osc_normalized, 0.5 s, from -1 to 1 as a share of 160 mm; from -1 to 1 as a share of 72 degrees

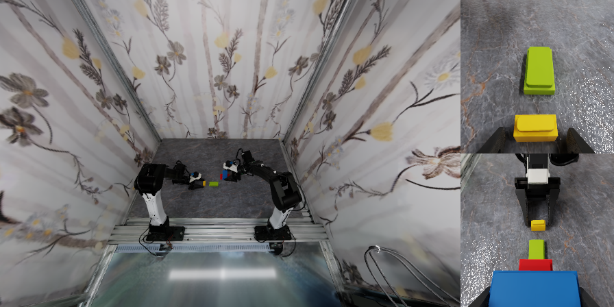R 313 -38 135, -2 86 -51, 100 1 -2, 63. L 314 139 12, 0 -90 -44, -100 -1 1, 50. Camera -127 -53 900, 63 -1 -78, -1 -100 1

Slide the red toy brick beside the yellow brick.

[0.000, 0.000, 0.000, 0.000, 0.000, 0.000, 0.54, 0.024, -0.043, 0.306, 0.029, 0.027, 0.033, -0.24]
